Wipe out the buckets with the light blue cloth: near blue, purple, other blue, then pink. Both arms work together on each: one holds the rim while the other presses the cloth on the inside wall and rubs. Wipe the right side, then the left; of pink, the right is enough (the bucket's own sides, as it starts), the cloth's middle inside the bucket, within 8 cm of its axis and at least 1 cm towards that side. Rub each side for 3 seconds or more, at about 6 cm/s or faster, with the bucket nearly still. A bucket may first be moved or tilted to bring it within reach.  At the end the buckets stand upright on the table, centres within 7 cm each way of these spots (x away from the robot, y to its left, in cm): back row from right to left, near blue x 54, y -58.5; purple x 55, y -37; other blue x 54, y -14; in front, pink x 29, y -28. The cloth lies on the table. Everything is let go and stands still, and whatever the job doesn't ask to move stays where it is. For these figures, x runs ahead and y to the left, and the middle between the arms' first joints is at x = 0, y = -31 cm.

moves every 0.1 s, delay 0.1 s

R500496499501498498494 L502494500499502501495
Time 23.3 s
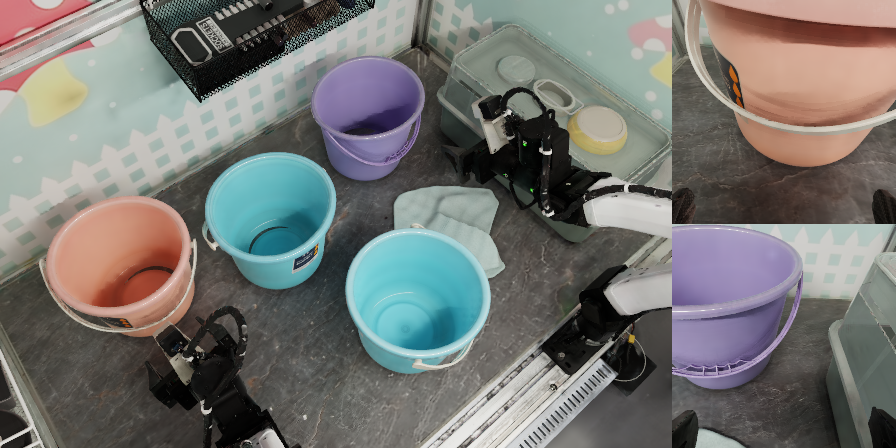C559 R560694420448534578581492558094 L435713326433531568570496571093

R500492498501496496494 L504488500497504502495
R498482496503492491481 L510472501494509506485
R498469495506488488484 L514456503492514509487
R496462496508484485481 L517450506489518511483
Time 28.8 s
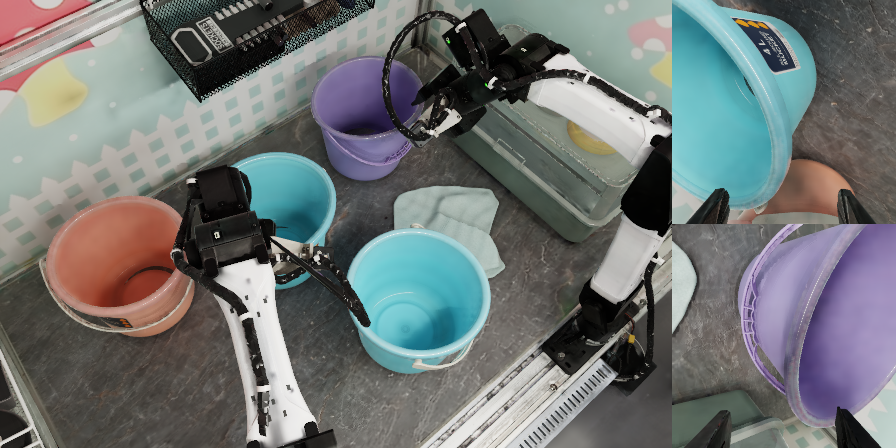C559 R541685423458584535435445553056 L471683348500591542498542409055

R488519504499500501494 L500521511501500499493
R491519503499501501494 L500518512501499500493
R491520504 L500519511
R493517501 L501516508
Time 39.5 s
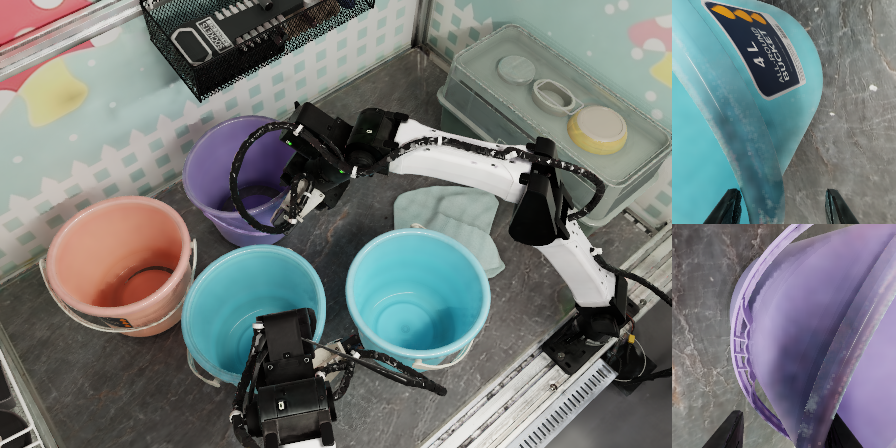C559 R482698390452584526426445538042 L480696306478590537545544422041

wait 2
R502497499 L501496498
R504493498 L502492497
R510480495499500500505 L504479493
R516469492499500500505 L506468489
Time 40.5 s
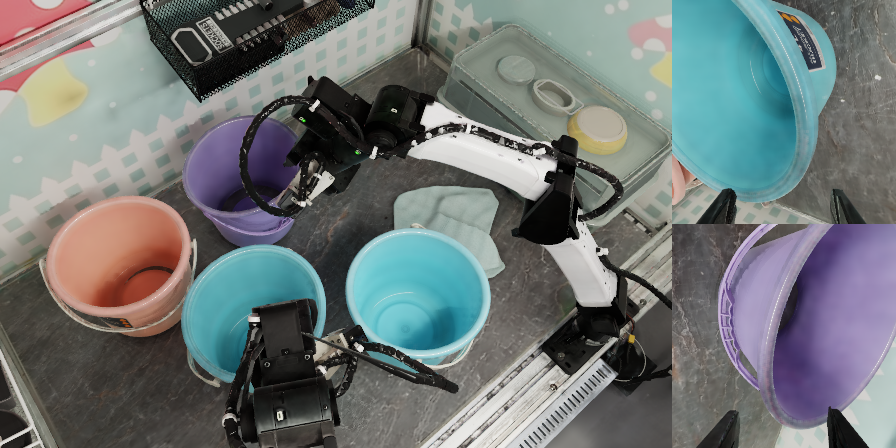C559 R486681389447580527430441539047 L479680305476588541546548425047

R530511498491516492500 L467504510495505500500
R528517500490518493500 L468504516498507499500
R527517501490519493500 L467499522502509500500
R527515501490519494500 L465496526504509500500
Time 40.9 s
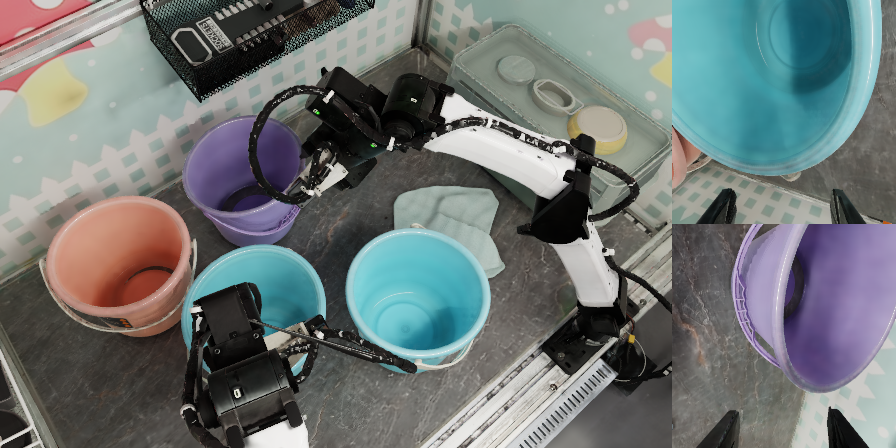C559 R492678388451582529434443549047 L468680306475590535548543424047

R526511501491519495500 L464497528504509501500
R528511502491520495500 L463497529504509501500
R528511504491520495500 L463498528505508501500
R529512505491521495500 L462498527505508500506
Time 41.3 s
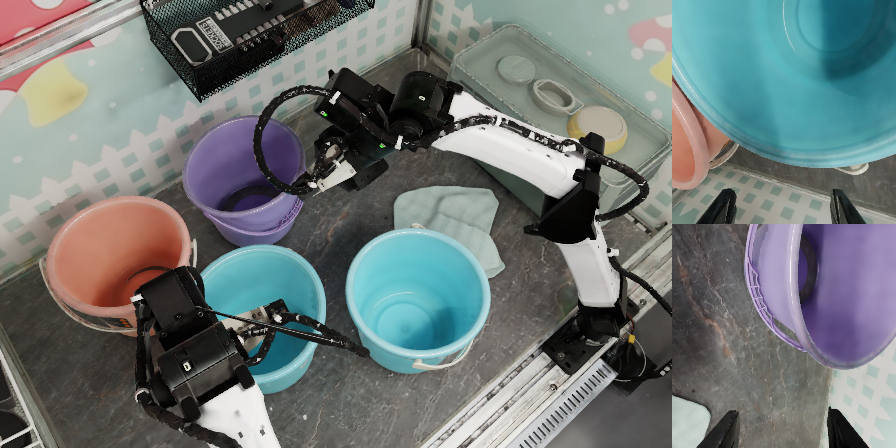C559 R498678388458585530443449564047 L454680313475590536546544423047

R529513506490521495500 L462499527505508500506
R530513506490521494500 L462500528505508500500
R530513505490521495500 L462501527504507501500
R531513505490522495500 L462502526504507501500
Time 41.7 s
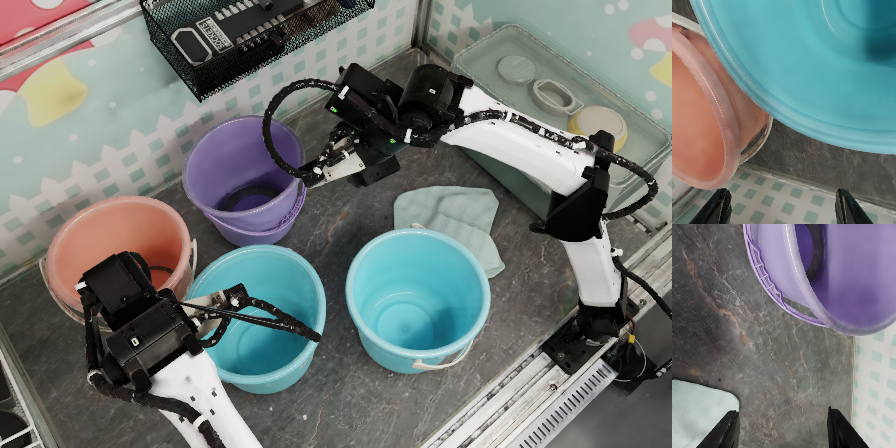C559 R504678389463587531453453575047 L442680318476589538544545423053

R529512504491520495500 L466501524504507500500
R532513504490522495500 L472502520504506500505
R535516504489524494500 L479502517504506500505
R538520505488527494500 L489502511503505499500
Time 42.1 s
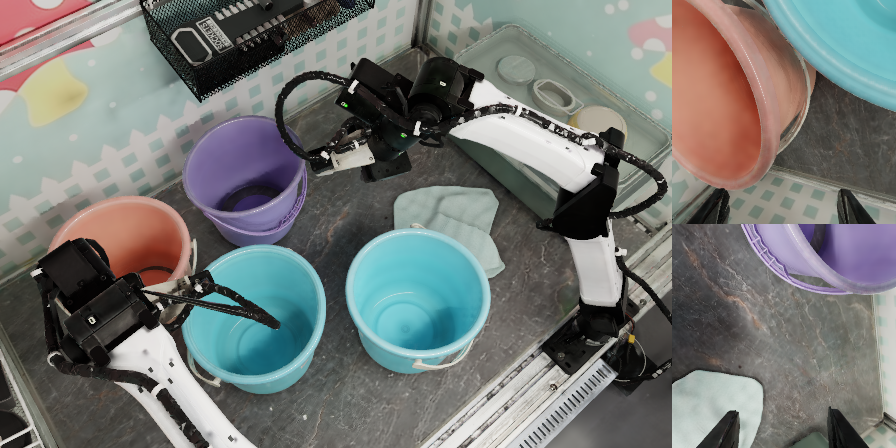C559 R511678391469590530469460587047 L429681325476588541541547422056

R538521505488528494500 L495501508503504499500
R538524504488529495500 L498501506502504499500
R538525503487529495500 L499502505502503499500
R537527502487529495505 L499502505502503499500
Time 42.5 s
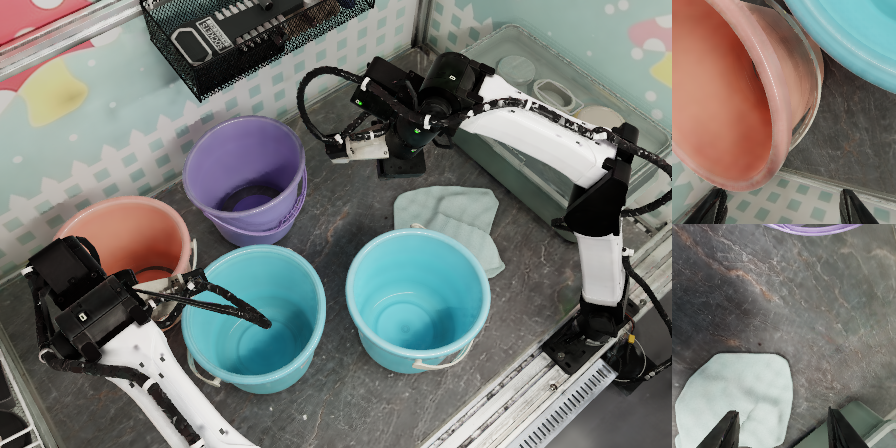C559 R520681392478593529488468594047 L427681326476588542540548422057

R536528502487528496505 L499503505502503498500
R535530501487528496500 L499502504501502499500
R534531500487528497500 L499502503
R532529501488528498500 L500500502
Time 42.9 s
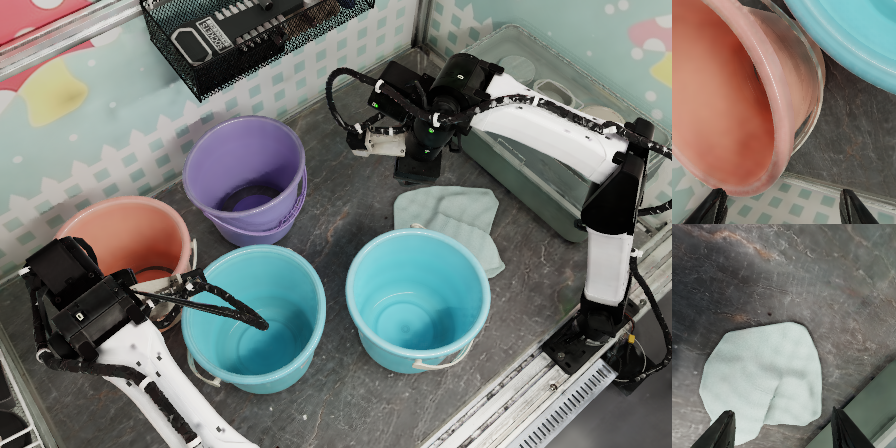C559 R532687394489597523516479596051 L427681327478588543539548422057

R531529501488528498500 L500498501
R531528501488528498500 L500499501
R531528501487528498500
R530528500487527498500
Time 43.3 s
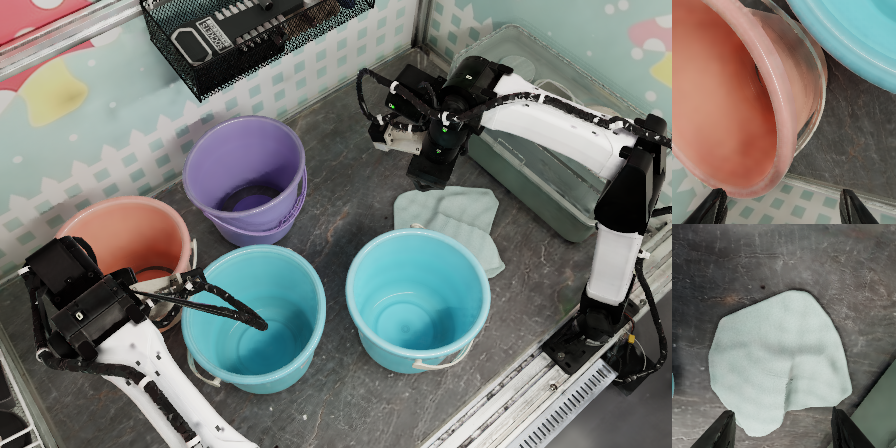C559 R541694396495598517540487591051 L427681327478587543539549422057

R528526498488525498500
R522522497490520498500
R519520496491517498505
R517517496492514498505
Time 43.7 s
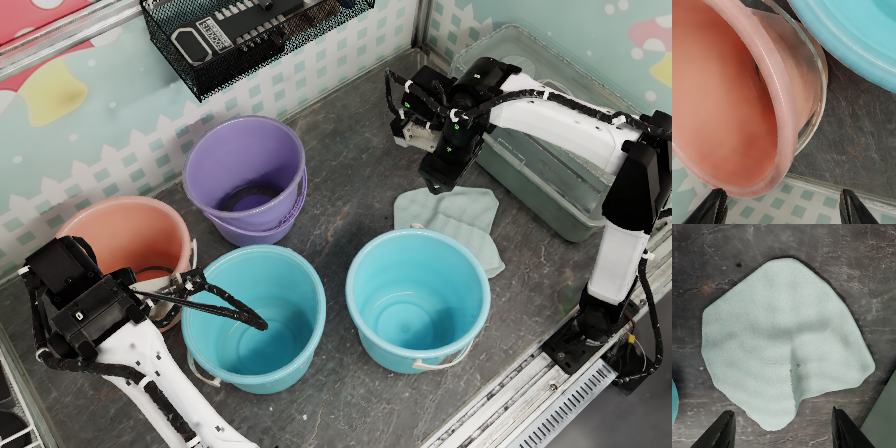C559 R549699397497600510559494580052 L427681327478587543539549422057

R517517495492513498500
R515515495492511497500
R514515495493510497500
R512513495493508497500
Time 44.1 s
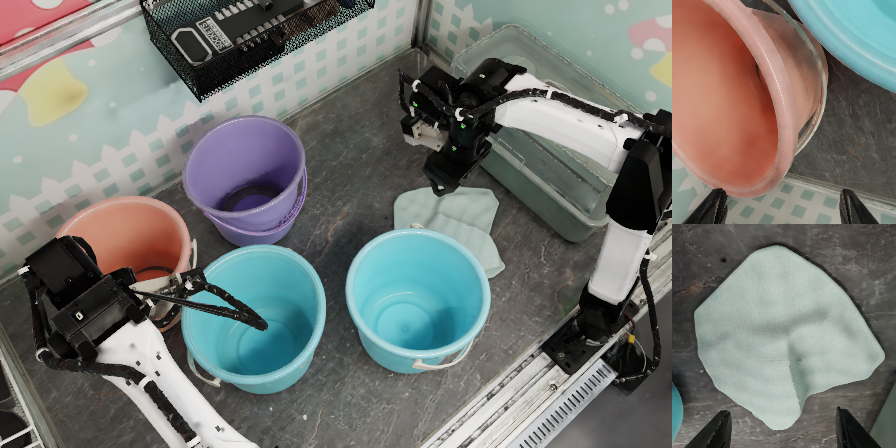C559 R552702398498600507567497574056 L427681327478587544539549422057

R514514494493508497500
R514514494493508497500
R514514494493508497500
R511512494494506497500
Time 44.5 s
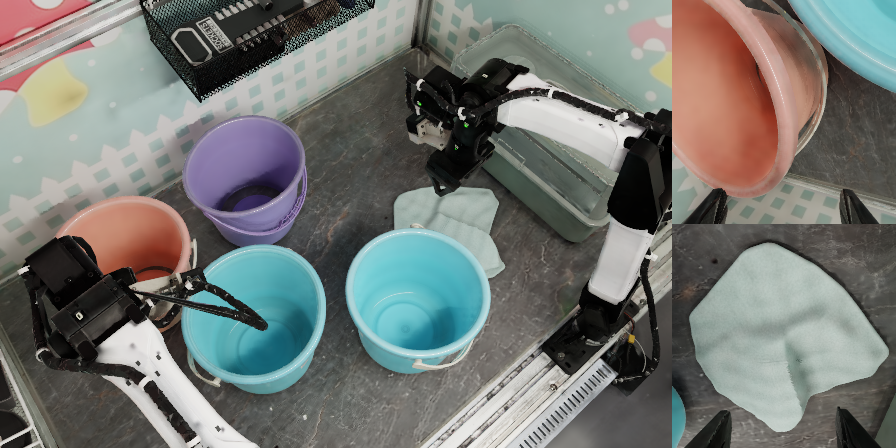C559 R553703398497600505571499570056 L427681327478587544539549422057

R509510494495504497500
R508509493495503497500
R508509493495503496500
R508509493495503496500
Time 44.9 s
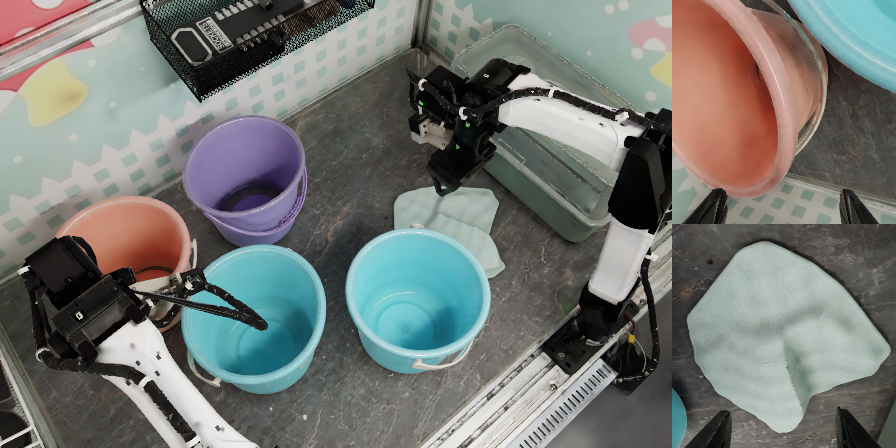C559 R554704398497600504573500568056 L427681327478587543539549422057

R508508494495502496500
R507507495496502497500
R505505496497501498500
R502504498
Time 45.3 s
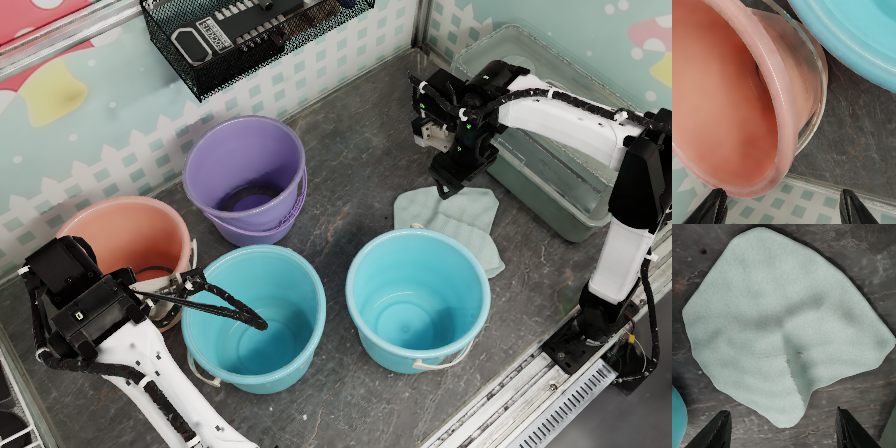C559 R555705397499600501575500566056 L427681327478587543539549422057

R500502499
hold
hold
hold
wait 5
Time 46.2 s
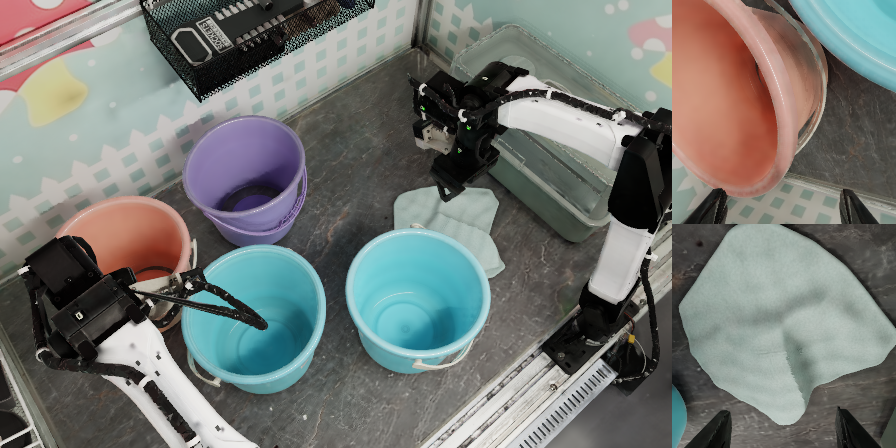C559 R556706397500600500575500566056 L426681327477587543539549422057

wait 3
R499504500
R499509500
R499522500500499500500
R500534499
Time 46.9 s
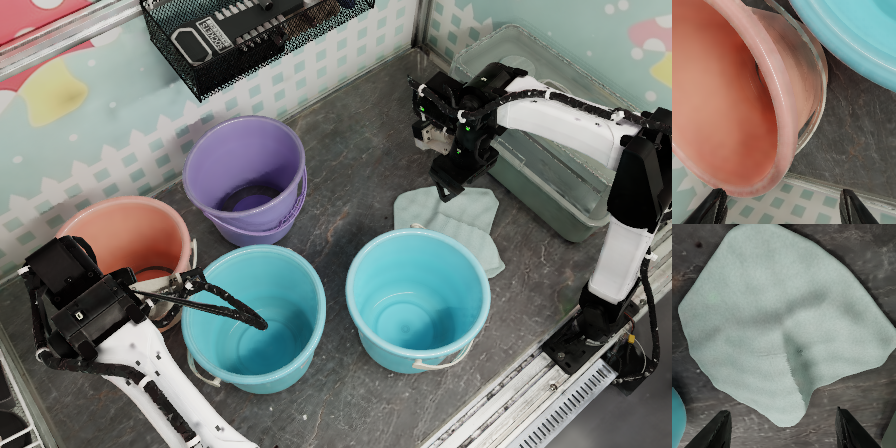C559 R556706397499600500575500566056 L426681327477587543539549422057

R498542499501498499500 L500503501
R496545501 L500507503
R493542503503498501500 L498516507500500499494
R493537504503498502500 L496525510500500499494
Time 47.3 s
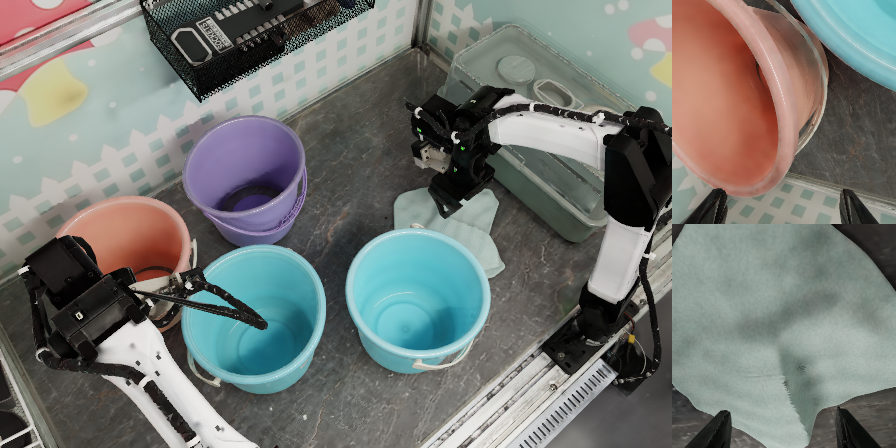C559 R558720395503600497575500566056 L426681328477587544539549422056

R492524504503498503500 L497525509
R493518503503498503500 L498525510500501499493
R494515502503498502500 L497520510501501500494
R496516500 L497519510
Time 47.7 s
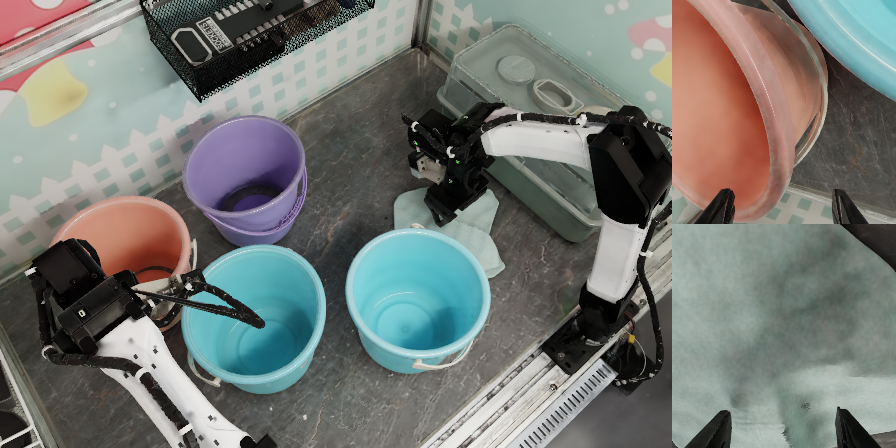C559 R557728396501600499575500566056 L425688330478588543540548422047

R497513499 L498516509
R498512499 L499515508500501500494
R498511499 L500514507500501500494
R499512498 L500514506
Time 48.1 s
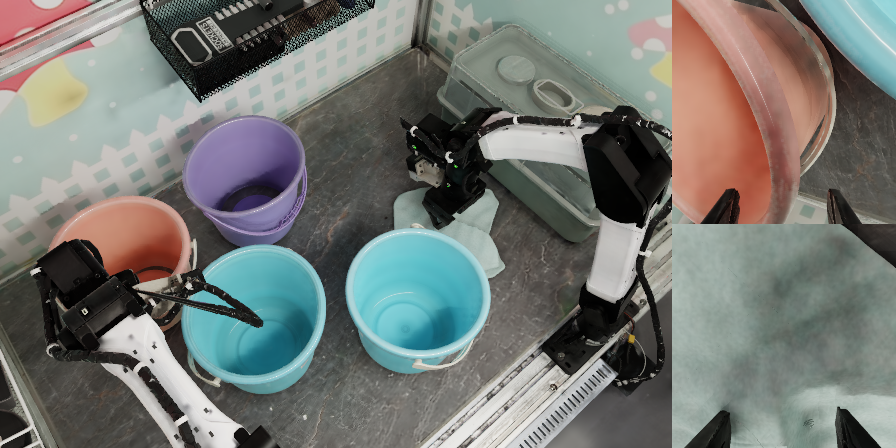C559 R556730396501600499575500567056 L424691332478587543539549422042

R500514498 L500516505
R500515498 L500514504
R500516498 L501514503
R500517498 L501513504
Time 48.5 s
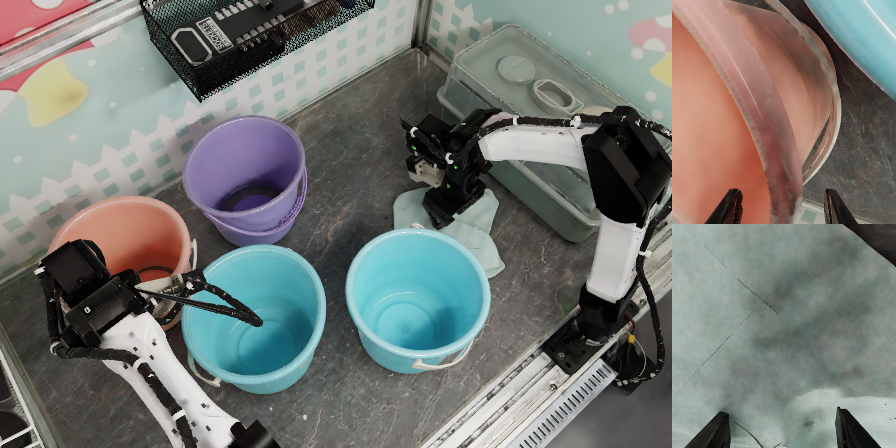C559 R556730396500600500574500567056 L423694333478587544539549422040

R501516498500499499482 L501512503500500499484
R501516497500499499482 L502510502500500499484
R500515496499499499490 L502509501499500499491
R499514494 L503508500
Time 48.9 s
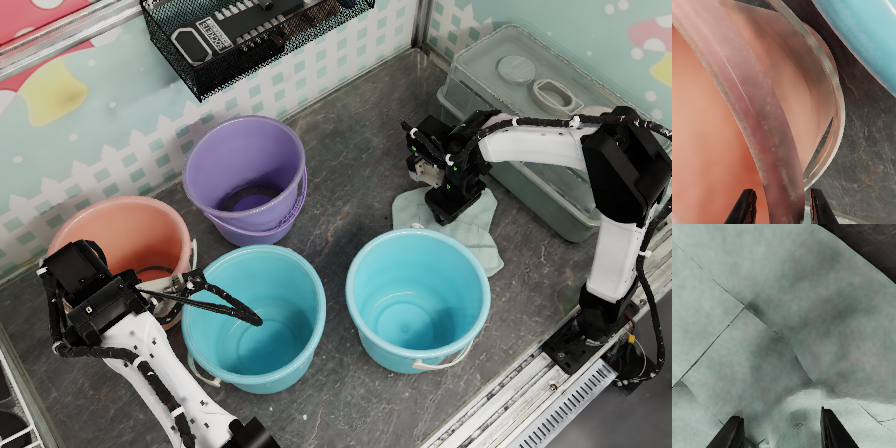C559 R557731398501600502574498567039 L423695334478587544539549422025

R499514494 L503507500
R499514494 L502506500
R499514494497499500480 L502506500499500500483
R499514494497499500480 L501504500500500500483
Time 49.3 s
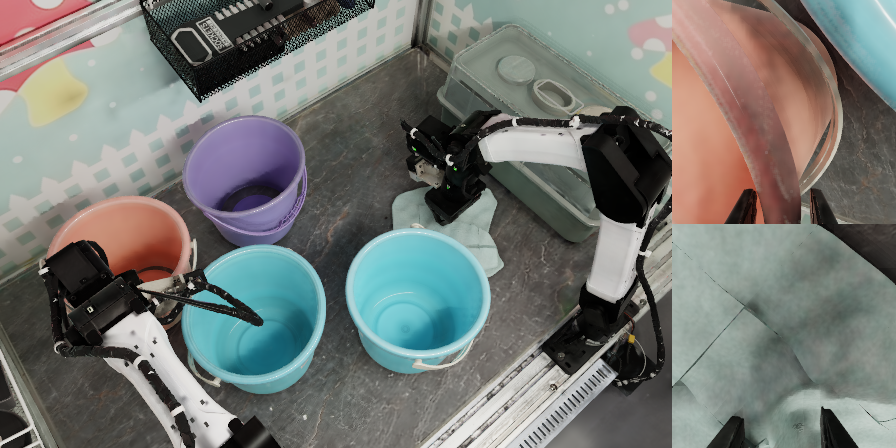C559 R557731398502600502574497567035 L423696334478587544539549422022

R499515493497499500488 L501504499500500500488
R500517493497499499500 L503504497499500499490
R501517494497499499500 L503503497499500498490
R501516494497499499500 L503503497499500498490
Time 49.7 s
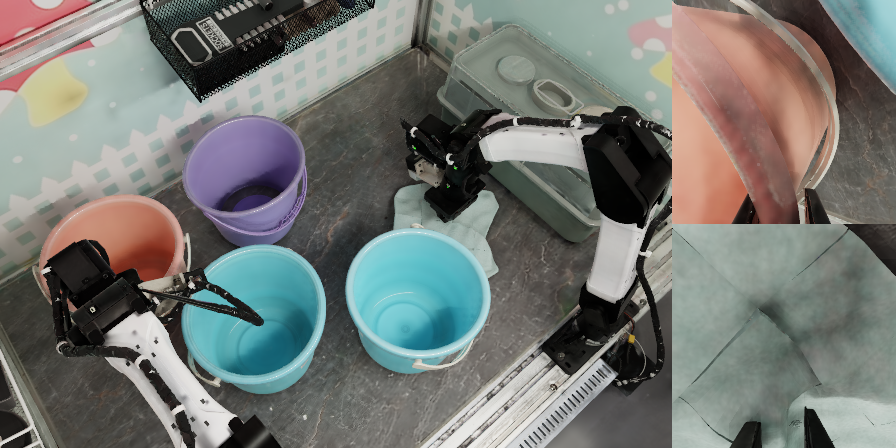C559 R556731398500600502574498567021 L423696335477586544538550423019

R501516494 L503503497
R501516494497499499480 L503503497
R501516494497499499480 L503503497
R504519494497499498490 L503503497
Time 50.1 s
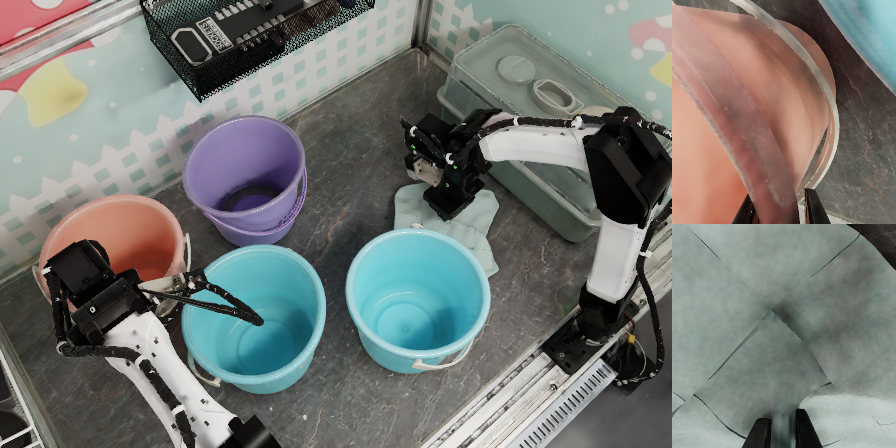C559 R555730397499600502574499567010 L423696335477586545538550423019

R505517493497499497493 L503503497
R506516493497499497493 L503502498
R506516493497499497493 L503502499
R506516493497499497493 L503502499
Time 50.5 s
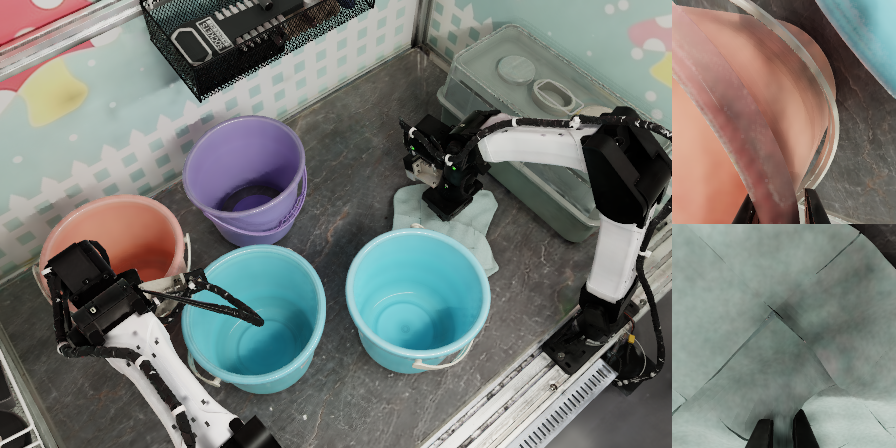C559 R555731397499600502574500567009 L423696335476586545538550423019

R506516493497499497493 L503502499
R506516493497499497493 L502501499
R506516493497500497493 L502502499
R506516493497499497493 L502501499
R506516493497499497493 L503502499
R506516493497499497493 L502501499
R506516493497500497493 L502501499
R506516493497499497493 L502501499
R506512493497499497493 L502499499
R506507493497499497493 L502497499
R506495493497499497493 L502491499
R504483494498500498493 L501486500
R505469494498499498493 L496479500499495499490
R504457495 L488473504501490501490
R504459496 L484473506502489503490
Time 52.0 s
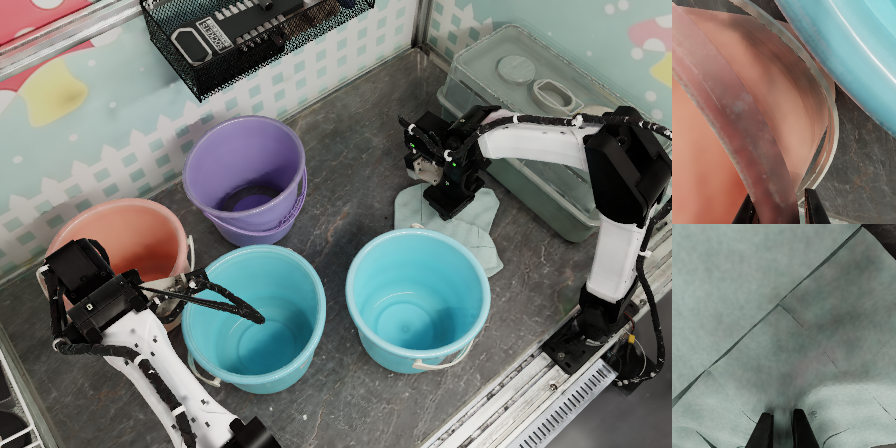C559 R555727397501600500574499567009 L425694333480589541542546421019

R506454495 L478475506502485505490
R508451493 L472474507503483508490
R508449493 L468474509503482509490
R510446493502499502493 L465475510504480511490
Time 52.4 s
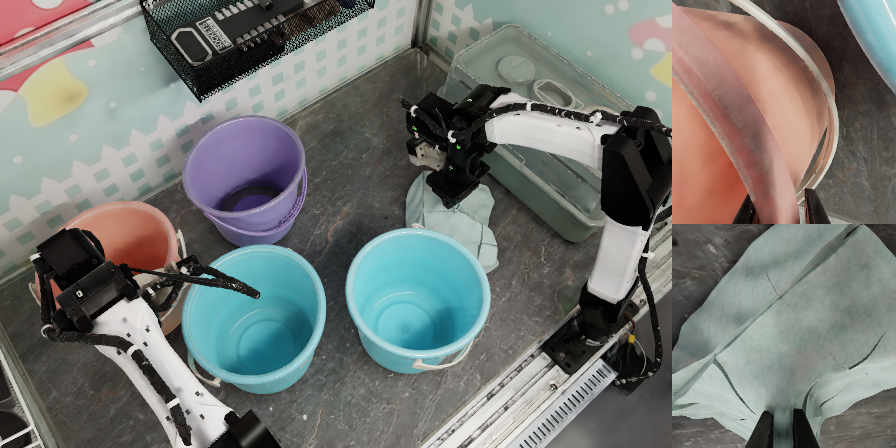C559 R555715397501600500574499567009 L424692333481591536553541426019

R513446491503499503493 L463477511504479512490
R515448490504499503493 L463478512504480512490
R516448489507498506493 L460480513504479512490
R517449489509498508493 L458482513505478512490
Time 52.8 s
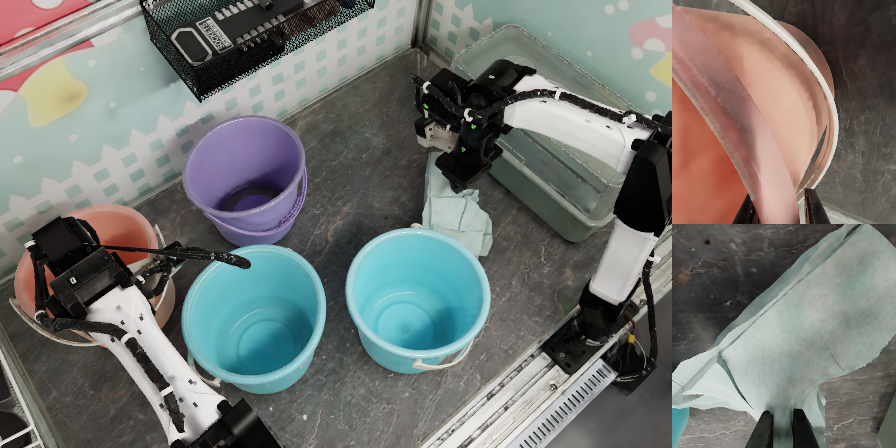C559 R557701395498600502574500567009 L419692334475592530565539434019

R516454490510497509493 L460483512505479512490
R515453490512497511493 L462485512504480512490
R515453491515497513493 L462487512504481512490
R513459492514497512493 L465488511504483512490
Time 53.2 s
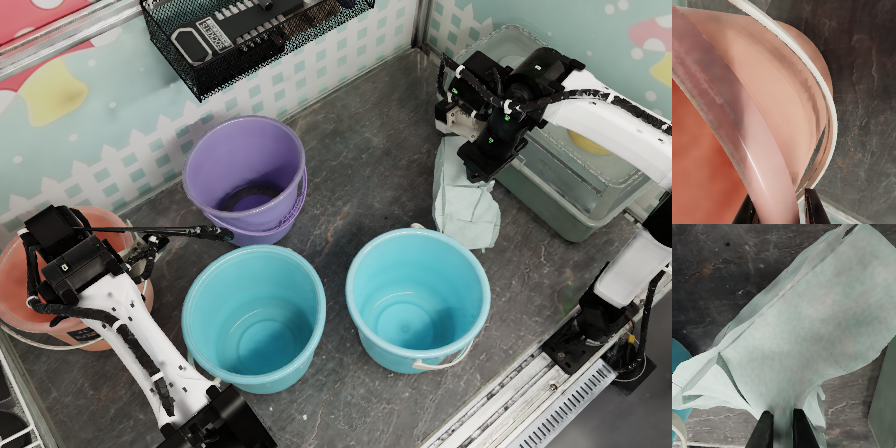C559 R561688392488599511573501568009 L412693336469592525575539446019

R514459492515497513493 L470490509504487511490
R515461492515498512493 L474493507503489510490
R513468494514498510493 L476493508503492510490
R513464494516498512493 L478496507503494510490
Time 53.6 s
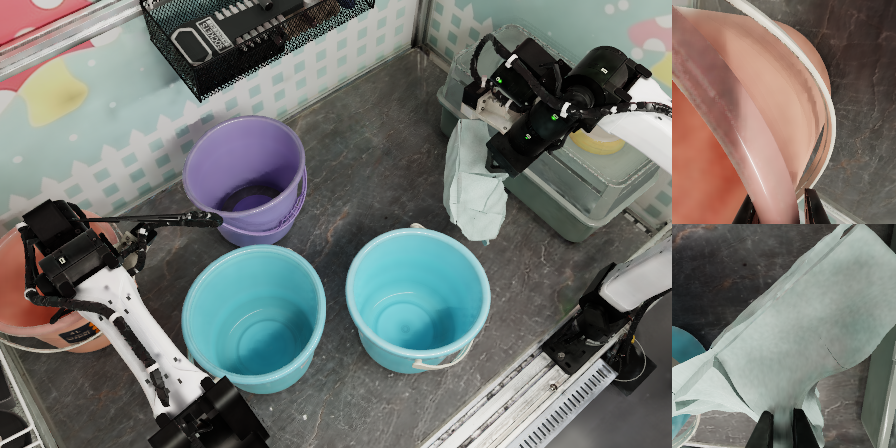C559 R565675388475594522572503569009 L409694337465591521579541454018

R513461494517498513493 L480497507503495510490
R511464496516498512493 L481498507503496509490
R511460496517498514493 L483497507503497508490
R510459497518498514493 L485496506503498508490
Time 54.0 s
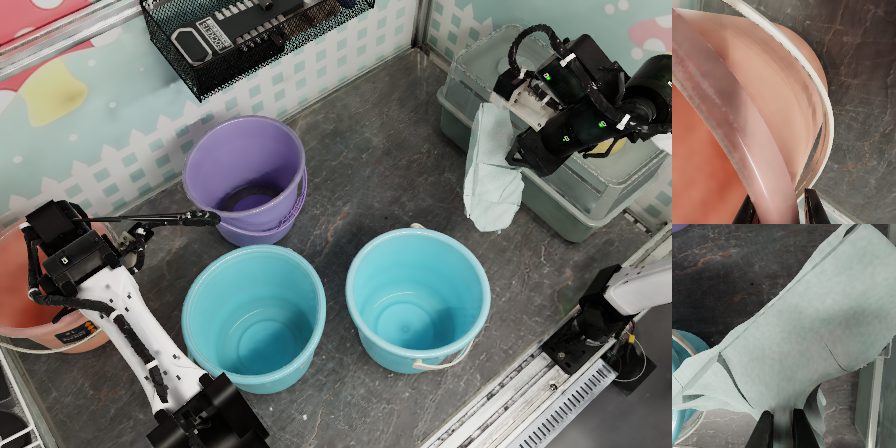C559 R570665384464587533571502571009 L407696337462590520579543456018

R508459498517498514493 L487498506503498507490
R507459498517498514493 L487498505503498506490
R505462500516498513493 L487499505503498506490
R503465501515498512493 L487500505503498506490
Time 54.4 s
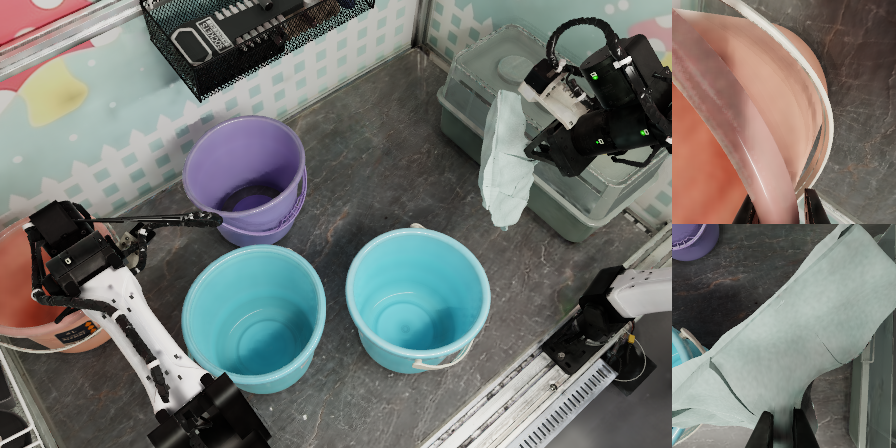C559 R573658382456580541570502572009 L407696337461590520579544456018

R502468501513499511493 L487500506503498506490
R501470502512499510493 L487500506502498505490
R500473502511499509493 L486501506502498505490
R500474502511499509493 L486501506502498505490
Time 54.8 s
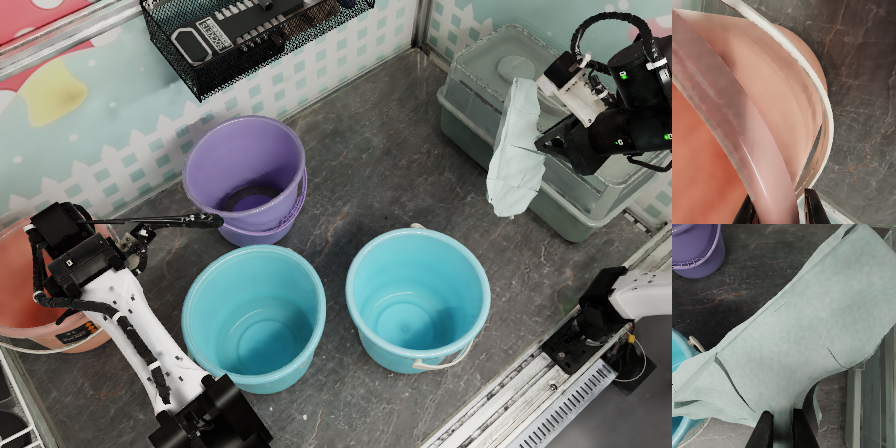C559 R575652381451574546569501572009 L407696337461590521579544457018

R500474502511499509493 L486502506502498505490
R500474502511499509493 L487502506502498505490
R500473502511499509493 L487502506502498505490
R499476502510499508493 L487502506502499505514
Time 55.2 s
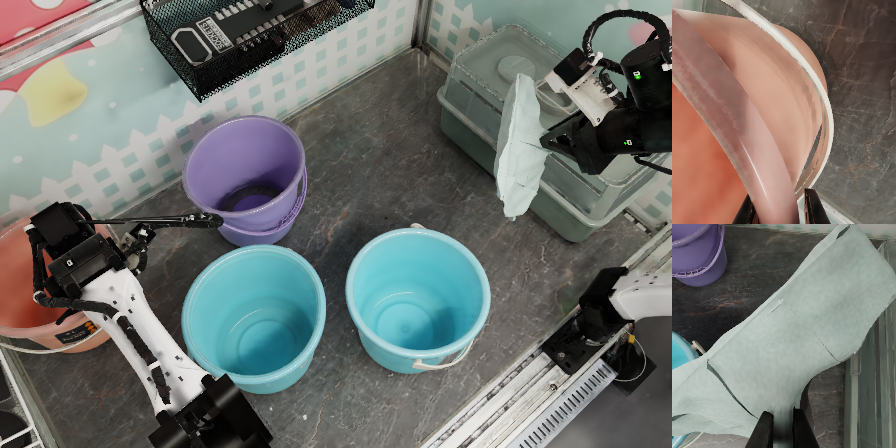C559 R576649380449571549569501572009 L407696337460589521578545457018

R498479503509499507493 L488502505502499505505
R498481503508499507493 L488501505502499504500
R498482503508499506493 L487493507503499506500
R498482503508499506493 L486487508504499507500
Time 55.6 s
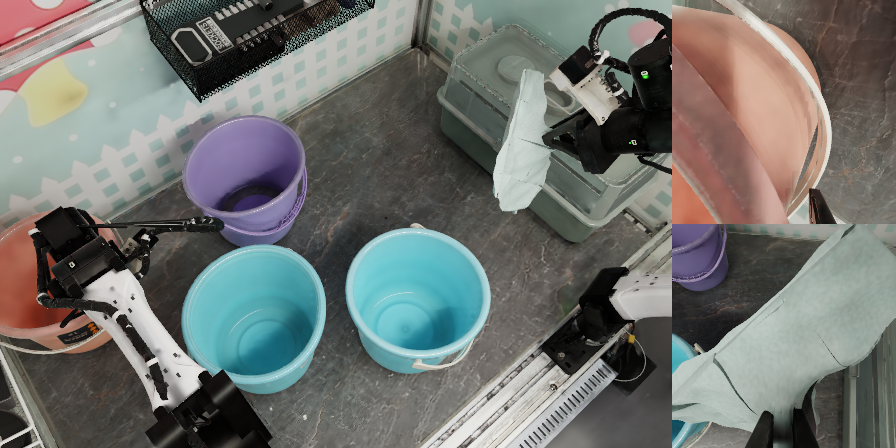C559 R576648380448569550569500572009 L407700337462591519579542456023

R497482503508499506493 L488484506504499507500
R498484502507499506493 L491486504503499505500
R498489502505499504493 L494489503502500504519
R498494502502500502493 L495492502502500503519
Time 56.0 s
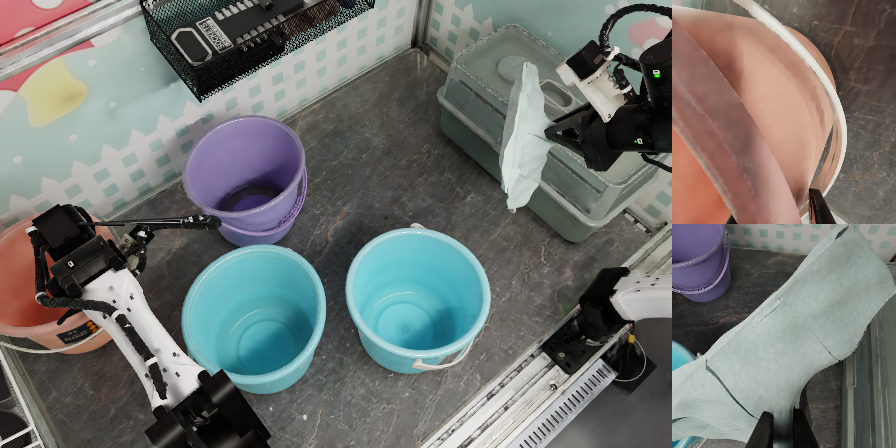C559 R576644380444564553569499573009 L405699339459589521578546458027

R498499502 L497496500501500502511
hold
hold
R501502500 L502500499
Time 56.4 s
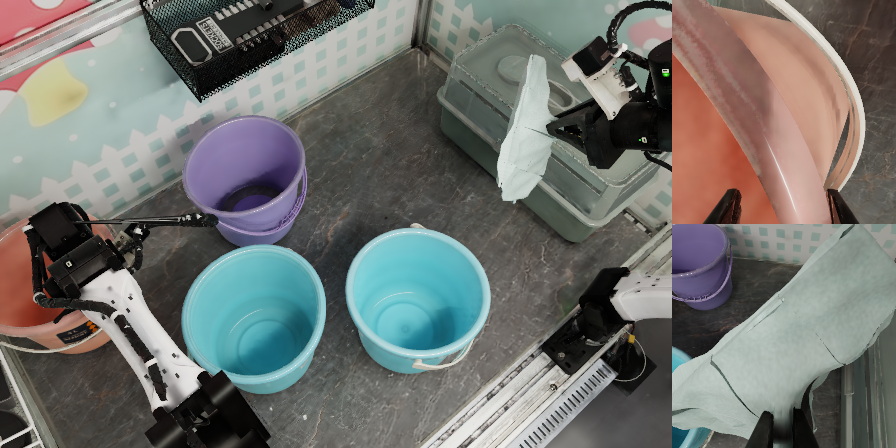C559 R576642380443561554568499573009 L404697339457587522577549459042

R501502500 L502500499
R501502500 L502500499
R500502499 L502500499
R500502499 L502500499
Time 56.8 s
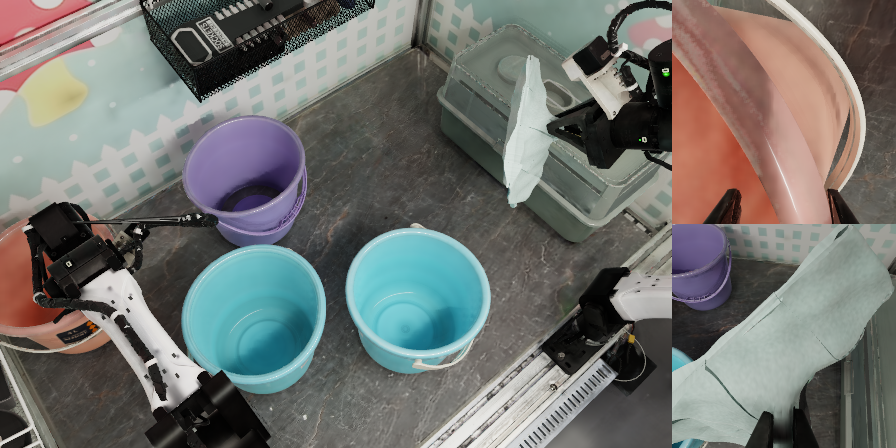C559 R576642381443561555569499573009 L404697339457587522577549459042

R500502499 L502500499
R500502499 L502500499
R500502499 L502499499
R500502499 L501498500
